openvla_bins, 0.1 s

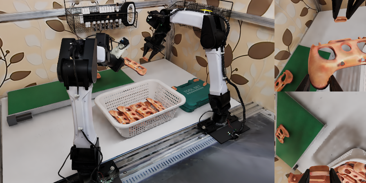R 52 -184 1118, -44 73 53, 78 60 -18, 30. L -82 -141 1041, 38 -1 93, 75 59 -30, 28. Camera 634, -1 -85 -52

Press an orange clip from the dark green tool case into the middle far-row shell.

124 129 126 128 128 128 0 131 128 130 128 130 130 0
